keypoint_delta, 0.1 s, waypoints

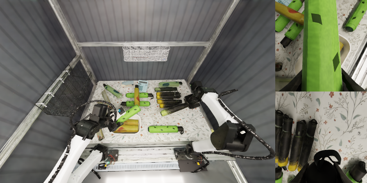R 405 638 378, 12 97 23, 31 18 -93, 40. L -129 590 231, 50 77 40, 56 7 -83, 54. Camera 795, -1 77 63, 100 1 0

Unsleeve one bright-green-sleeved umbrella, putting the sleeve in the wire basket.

R501506506518508456492493530 L489487509468502542509506473
